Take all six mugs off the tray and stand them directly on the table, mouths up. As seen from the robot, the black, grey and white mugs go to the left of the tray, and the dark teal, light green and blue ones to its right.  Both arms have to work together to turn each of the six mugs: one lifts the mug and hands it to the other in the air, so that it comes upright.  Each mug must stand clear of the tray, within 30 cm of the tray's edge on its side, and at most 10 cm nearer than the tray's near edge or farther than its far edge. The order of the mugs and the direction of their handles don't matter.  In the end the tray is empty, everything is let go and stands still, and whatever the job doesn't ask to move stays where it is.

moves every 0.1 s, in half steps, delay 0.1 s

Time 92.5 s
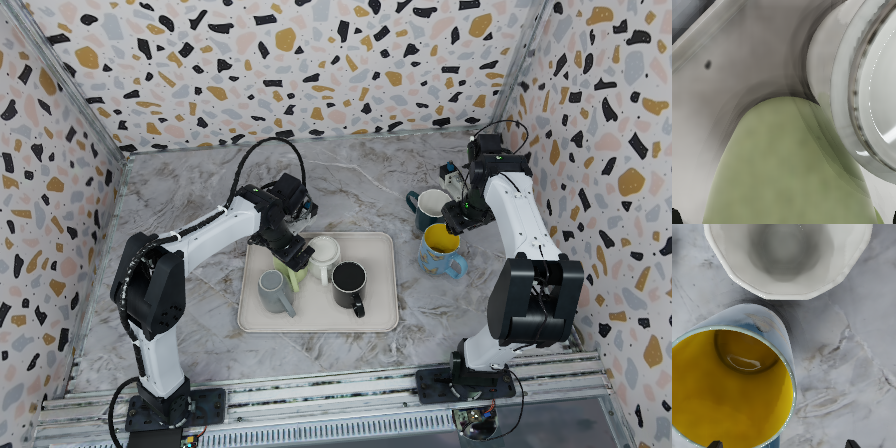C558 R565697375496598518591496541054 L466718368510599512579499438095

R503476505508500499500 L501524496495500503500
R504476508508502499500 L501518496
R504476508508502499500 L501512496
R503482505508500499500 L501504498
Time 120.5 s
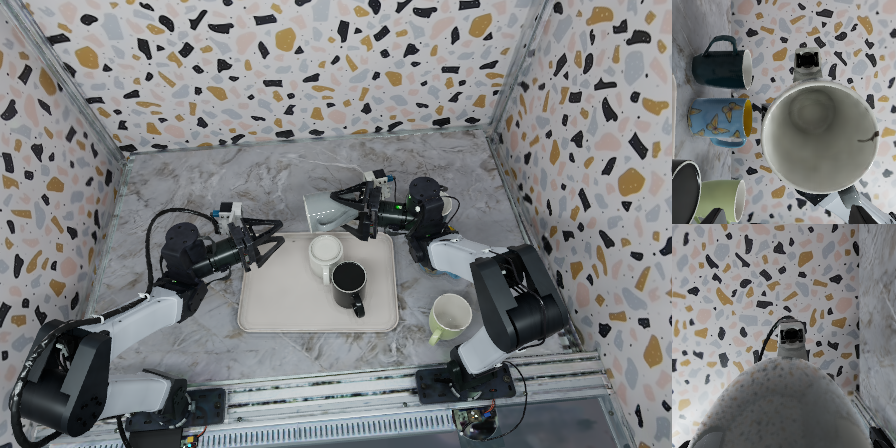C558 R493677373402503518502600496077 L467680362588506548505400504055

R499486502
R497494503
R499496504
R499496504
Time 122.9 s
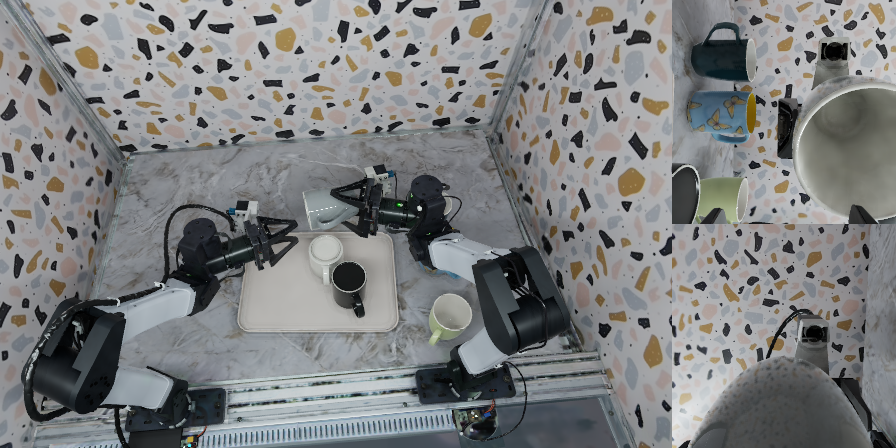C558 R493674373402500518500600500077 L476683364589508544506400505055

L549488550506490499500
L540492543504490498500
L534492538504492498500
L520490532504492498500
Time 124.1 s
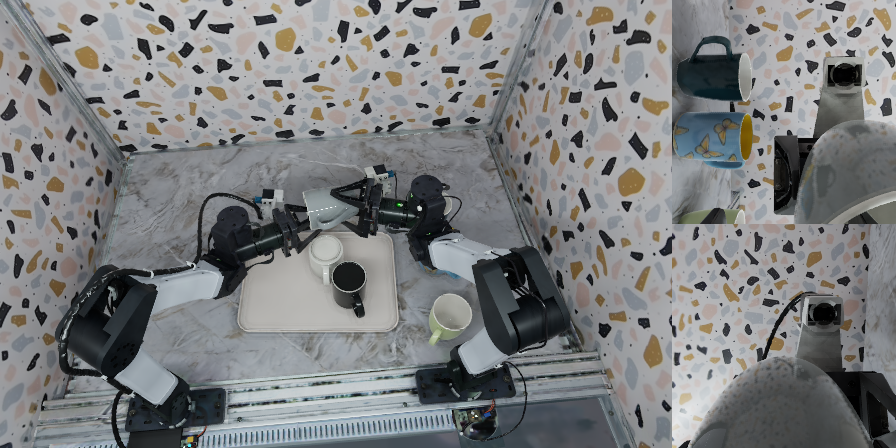C558 R493674373402500518500600500077 L488683372589508546507400503055

L497492507
L496496505
hold
hold
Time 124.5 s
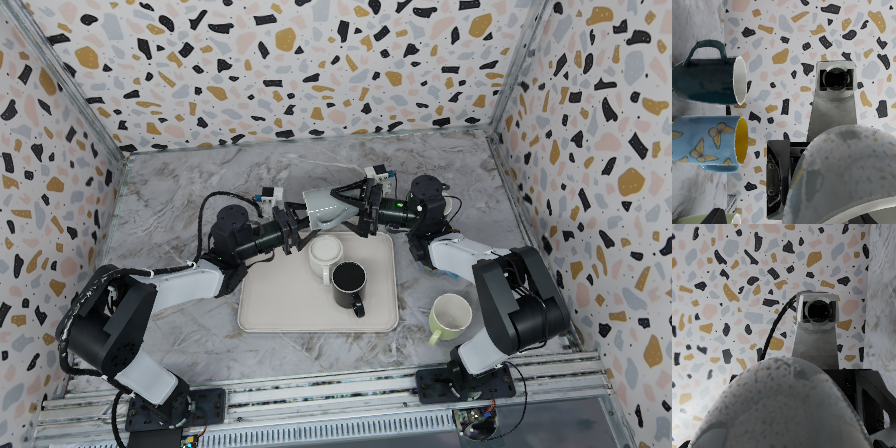C558 R493674373402500518500600500077 L488682373588506546506400503055

hold
L500500500500500500460
L500500500500500500460
L500500500500500500465
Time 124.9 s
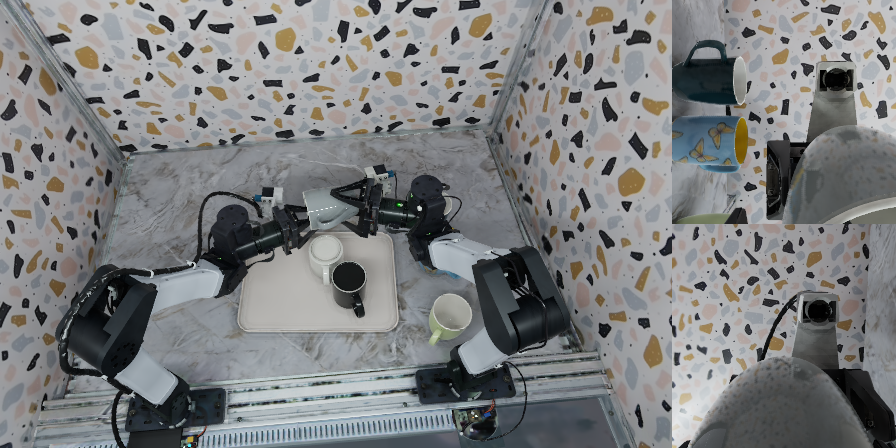C558 R493674373402500518500600500077 L488682373588506546506400503036

L500500500500500500485
L498500499502500501493
L498500499502500501493
L498500499502500501494
hold
R500502500496500499519
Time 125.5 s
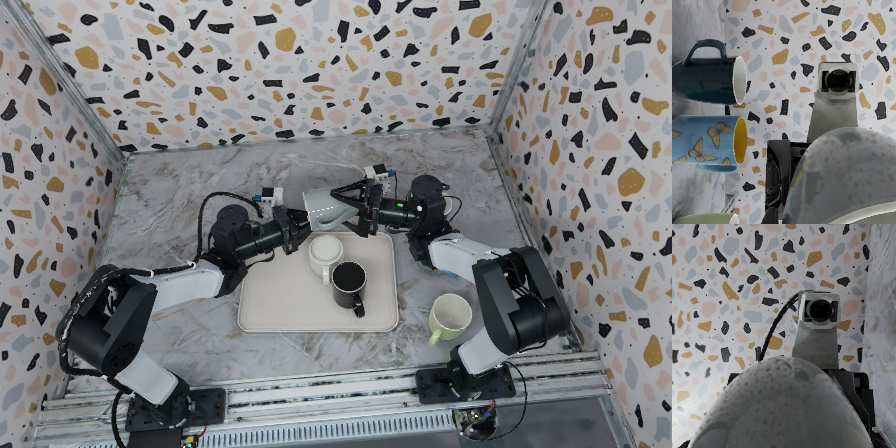C558 R493674373402500517501600502077 L488682373588507547505400504008

R500502500496500499519
R508502499496500499517 L491500495
R514502499 L483494492
R528504494 L464492491503500505494
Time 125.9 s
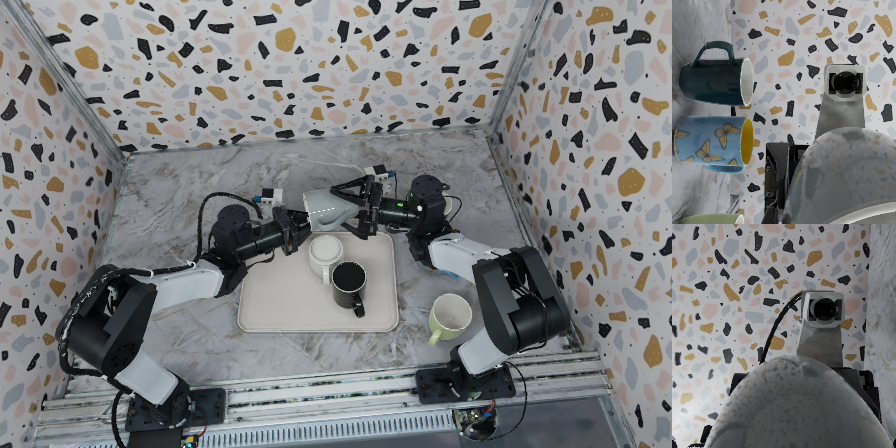C558 R494674373402500518500600500094 L487684373588509547507400505008

R540504489503500497500 L449492487502502510494
R548506482506498492500 L429496489501506518494
R550514473508496491500 L419506489499508527494
R545528467508492483500 L411520495493512541494
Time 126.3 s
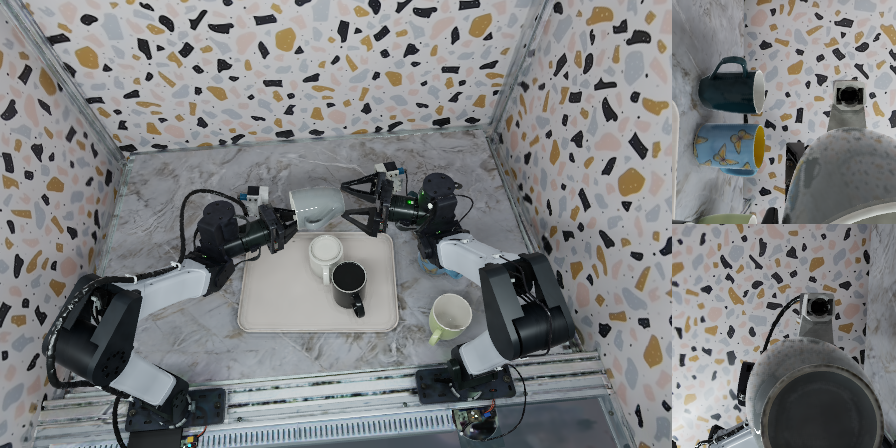C558 R500672374402500519500600502094 L478684375586514550514401505008

R542544464508490478500 L411520502493518551494
R531552461510486469500 L409516511492522558494
R520554460513484464500 L404522510491524562494
R510552459518482458500 L398546508483526571494
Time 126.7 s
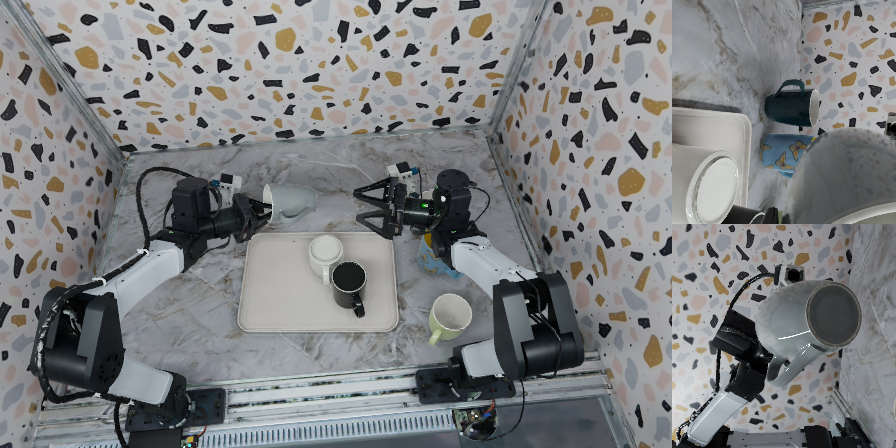C558 R506673371402508517509599509094 L461686381579537549539408507008

R507556454522480454500 L391572504474526577494
R504566447524478448500 L375582505470524584494
R505574443527478442500 L364578506471522590494
R506578435532476436500 L356572507471522593494
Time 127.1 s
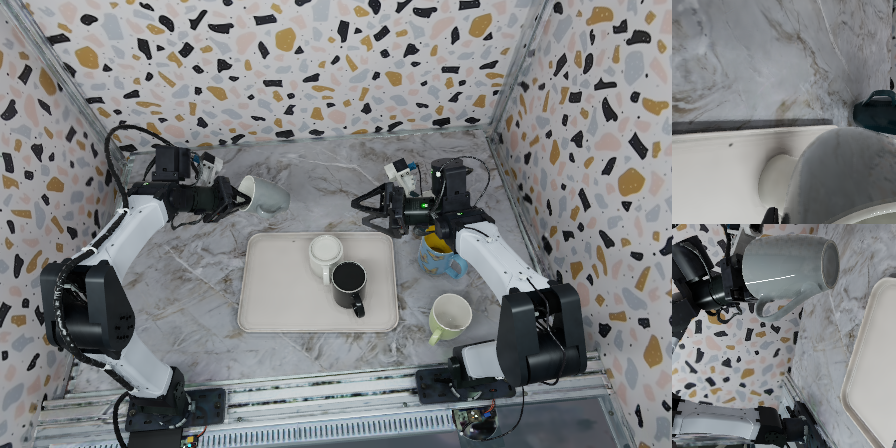C558 R507676368404526513528593523094 L442692390561568541572431508007

R509578432533476431500 L352566508472522595494
R513576433536474427500 L356566507471518590494
R516572436539474426500 L363566504472516585494
R518570440540474425500 L383564498473512571494
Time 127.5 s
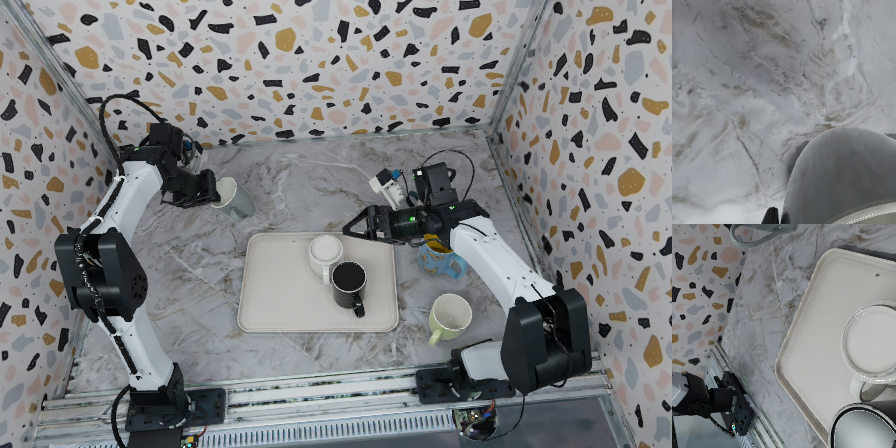C558 R505684361415551510550575543094 L420702398526591532596471505007

R523570444542474423500 L402560498478510559494
R526568449542476423500 L430556495483506543494
R529564454542478423500 L451550494489504530494
R531558461539480429500 L472542493492502517494
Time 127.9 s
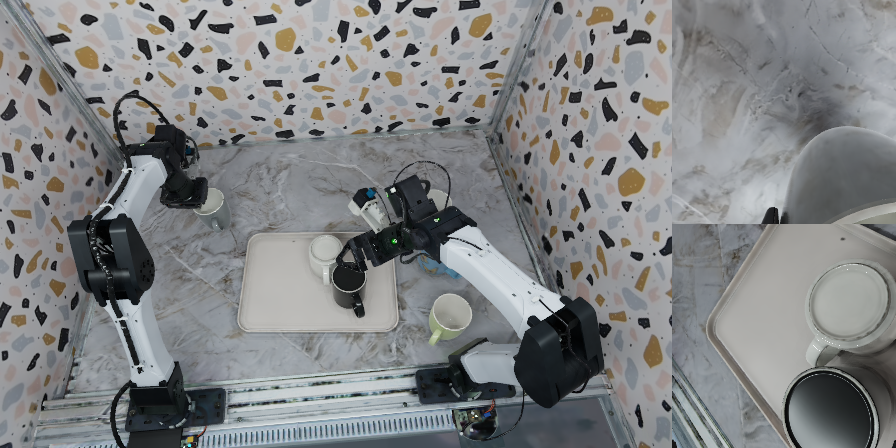C558 R504691353432572512562549561094 L407711399502597523600498501007

R534554468536484434500 L486544491494500508494
R537548476529488441500 L493544487492498504494
R539544480523490449500 L497540485492496501494
R538538485516492459500 L499530486493496499494
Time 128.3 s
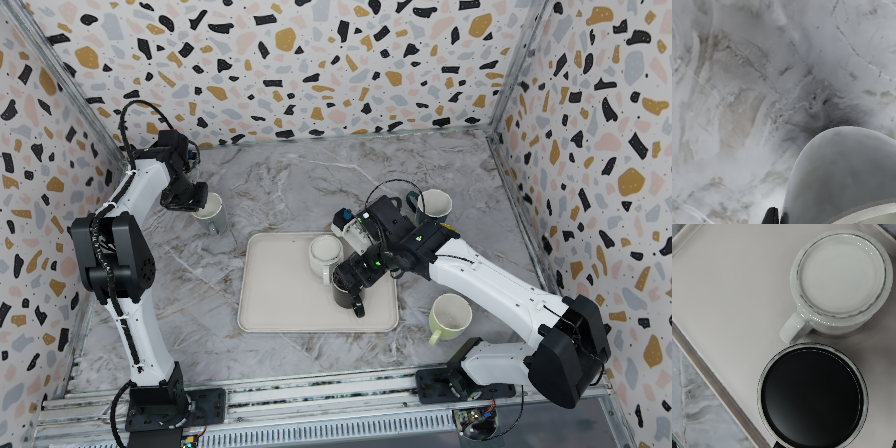C558 R504696348453585523564515575094 L404716400495597523600506499007

R535534485511494465500 L500522487493496499494
R533530485504496473500 L501520486493496499494
R530528485500496477500 L501518483491496498494
R529528487497496482500 L502518481491496498494
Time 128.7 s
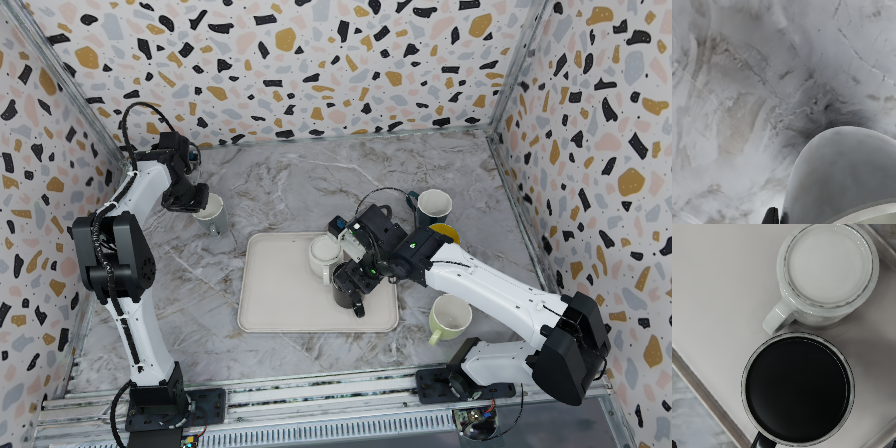C558 R505697347462588529565503576094 L404717401495597524600506499007

R525526485497496485500 L501518480491496498494
R524526483496494486500 L501518480491496498494
R524526483494494485500 L501514483491496498494
R521524484496494486500 L500508487494498498494
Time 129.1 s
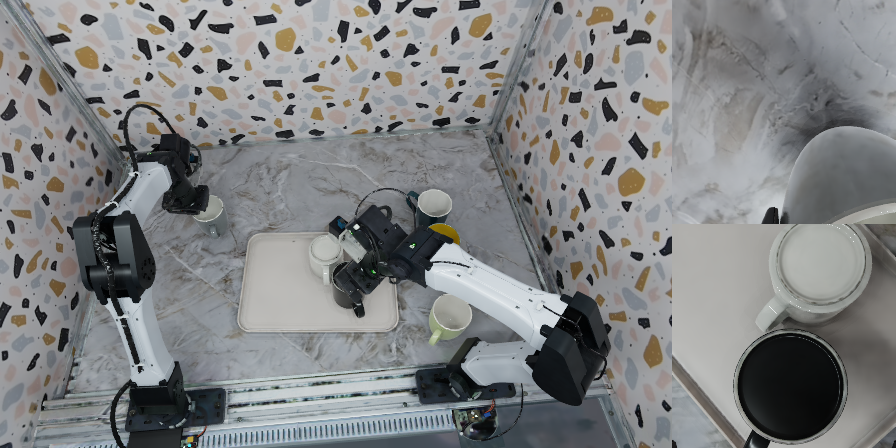C558 R506697347464589529565501576094 L404718400495597523600506499007

R516518487496496489500 L500508487494498498494
R509510492497498495500 L500508487493498499494
R503504497 L499508489494498501494
L500508490
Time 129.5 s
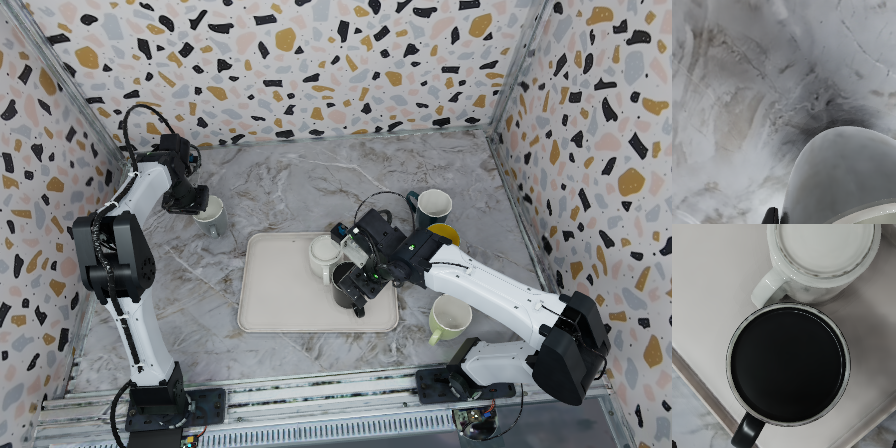C558 R508700345468591527563500577094 L403718400495597523600505500007

L501508493
L502506494
L502506494
L502506494
L501506493
L501506493
L499506494
L499506494
L499506494
L499506494
L499506494
R497506503 L499506494496500499540
R493512505 L499506494496500499540
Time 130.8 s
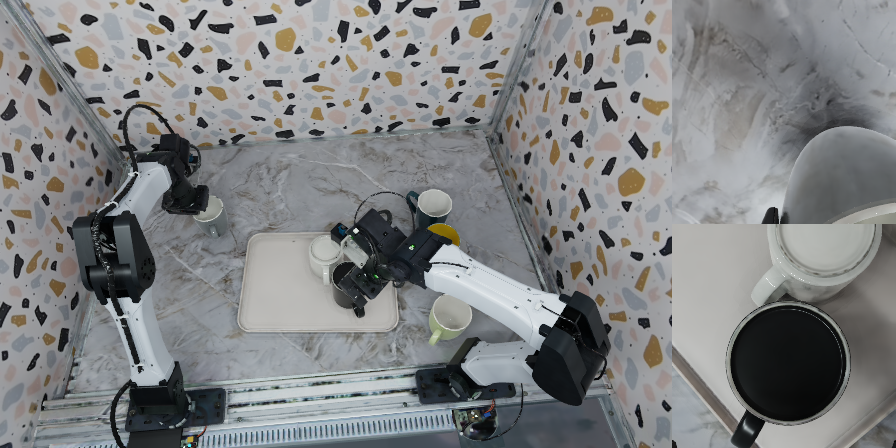C558 R508700345468591527563499578094 L403718399495597522600505500013

R490530510 L501502498498500499536
R486544514 L501488514507500501509
R481556521 L502470517510500500500
R474558525 L500460513510500500500
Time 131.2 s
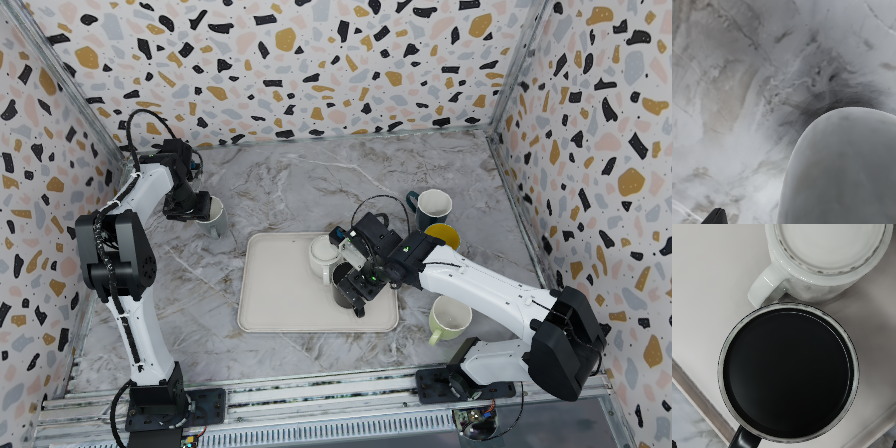C558 R507705346469592526563499578094 L404721396495599516600505500054

R470554527505498504500 L501432508510500500500
R467550528506500505500 L501402506513500500500
R471540526506500505500 L503378503513500500500
R473534524505500507500 L504366495513500500500
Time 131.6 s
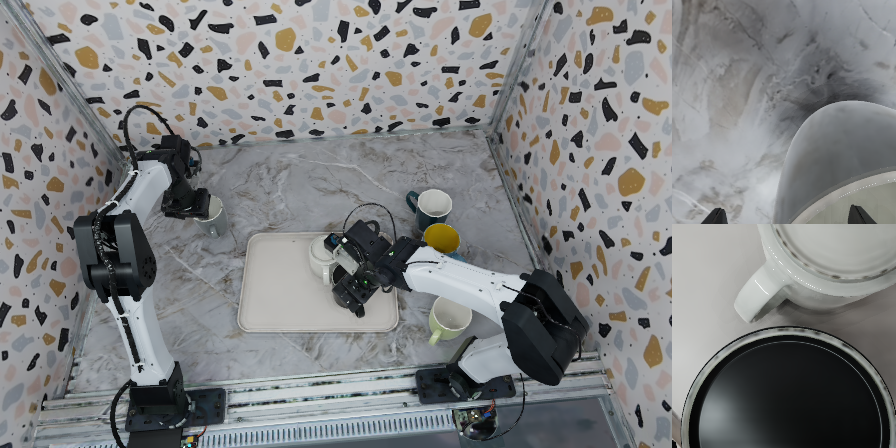C558 R505715349470592525563500578094 L403717396495599516600505500054

R479522519505500507500 L504382495511500499500
R483514515503500505500 L505406494510500500500
R488506508 L505436494507500501500
R492504507 L505454497506500499500
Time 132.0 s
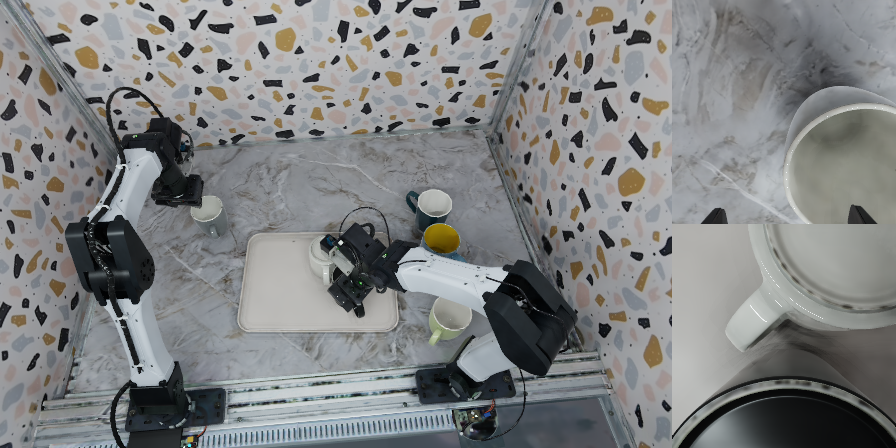C558 R502719351468591526563499578094 L403705396495598517600505500054

R497502503 L506458502508500499500
L505460509513500500500
R500504500 L506462512513500500500
R500504500 L506462512513500500500
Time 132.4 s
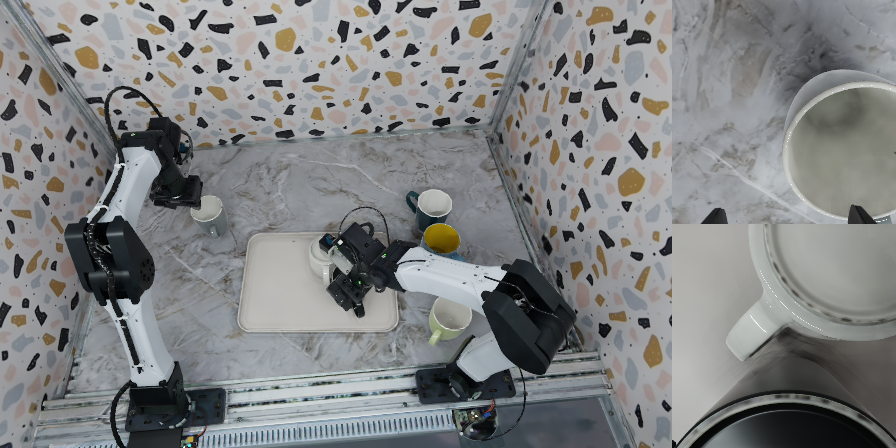C558 R501719351468591527563499578094 L403704394495599515600505500054

L504464511513500500500
L504470508510500500500
L502480504507498501500
L501494506
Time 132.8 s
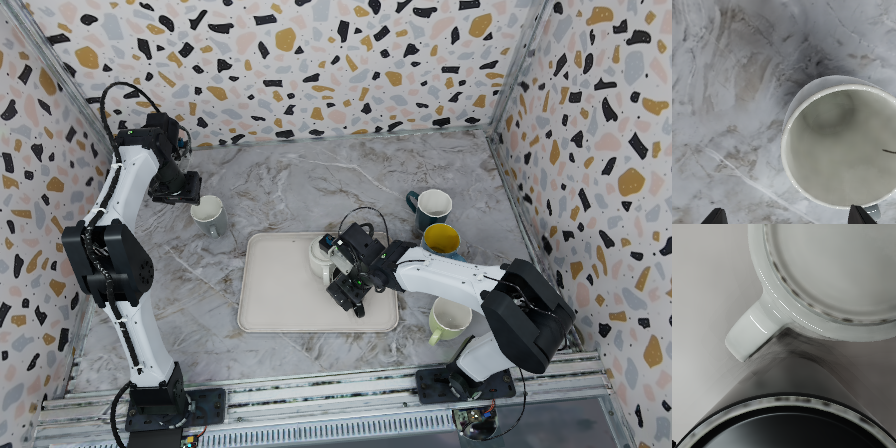C558 R501719351468591527563499578094 L404700395495598519600505500054

L500504503
L497506503
L497506503
L499506502
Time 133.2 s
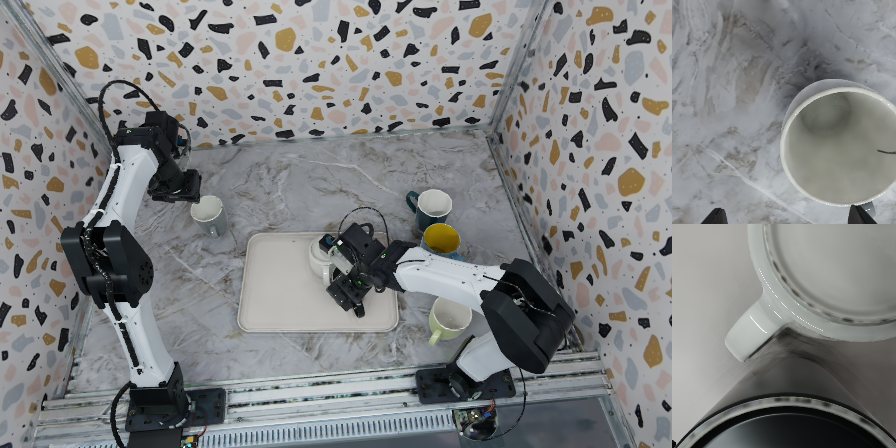C558 R501719351468591527563499578094 L404699395495598520600505501054

L499506502
L497506500
L498506499
L498506499
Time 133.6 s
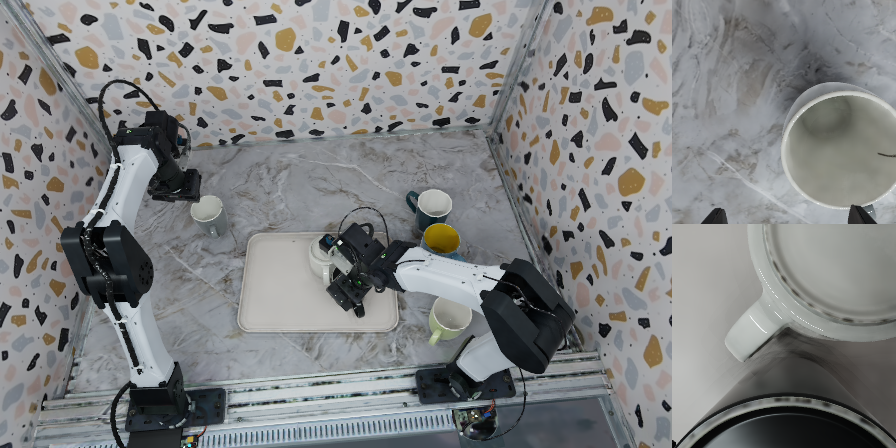C558 R501720351468591527563499578094 L404699396495598521600505501054

L500506497
L500506497
L501506498
L501506498
L501506498
L501506498
L500506497
R500500500500500500460 L501504498
R500500500500500500460
R498500499500498500460
R500500500500500500460
